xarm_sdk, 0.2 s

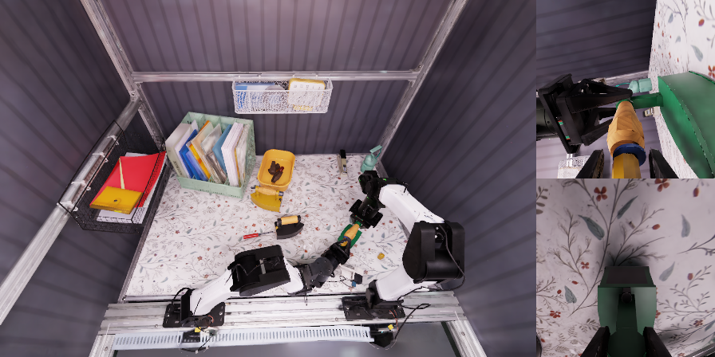R 273 -310 102, -1 1 -100, -72 -69 0, 24. L 198 -239 99, 68 -74 -1, 12 13 -98, 34. Camera -118 57 883, 63 -2 -78, -4 -100 0
right.set_servo_cartesian([272.9, -309.8, 101.8, -180.0, 0.8, -46.0])
right.set_gripper_position(235)
left.set_servo_cartesian([198.4, -239.3, 99.3, -90.7, 10.0, -137.5])
left.set_gripper_position(337)

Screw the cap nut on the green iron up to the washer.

right.set_servo_cartesian([275.9, -314.1, 101.8, -179.9, 0.1, -46.0])
right.set_gripper_position(144)
left.set_servo_cartesian([196.7, -235.5, 99.9, -89.9, -20.8, -137.2])
left.set_gripper_position(344)
